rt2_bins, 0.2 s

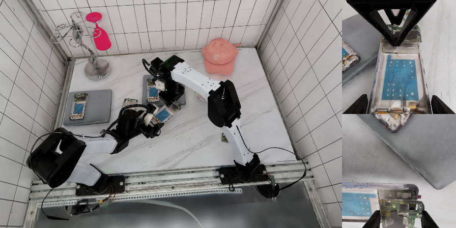R 338 -25 95, -1 -2 -100, 66 -75 1, 46. L 262 55 75, 55 -67 -50, -77 -64 1, 73. Camera -161 7 901, 47 -2 -88, -8 -100 -1

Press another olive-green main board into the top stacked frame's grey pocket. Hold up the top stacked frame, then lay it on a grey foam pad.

0 127 129 125 127 126 129 255 128 128 128 128 128 128 167
